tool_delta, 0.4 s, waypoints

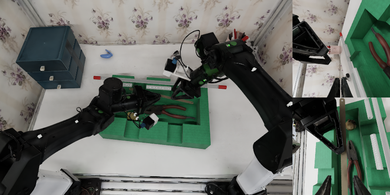R 80 548 308, -66 74 -9, 15 25 96, 34. L 17 570 304, 91 28 30, -22 95 -23, 1. Camera 748, -4 88 47, 100 4 0

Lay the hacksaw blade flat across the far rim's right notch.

R501505524500500498500 L500500500500500500499
